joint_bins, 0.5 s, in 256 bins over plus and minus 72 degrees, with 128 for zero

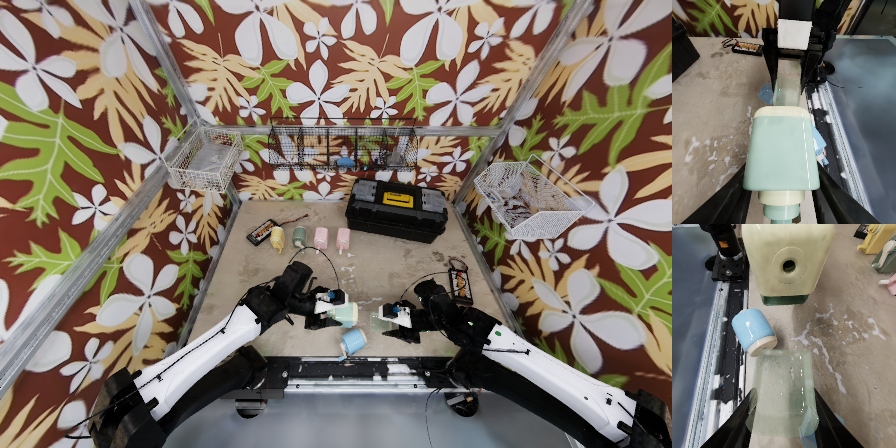R joints 40 47 25 -29 -29 -32, 118 -90 107, 8 72 -69, 99 -11 0, 52. L joints -39 58 36 -28 40 36, 135 56 156, -4 -81 -59, -100 2 3, 54. Camera -44 63 795, 63 0 -78, 0 -100 0

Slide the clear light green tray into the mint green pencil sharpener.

131 131 129 131 130 131 31 128 128 128 128 128 128 34
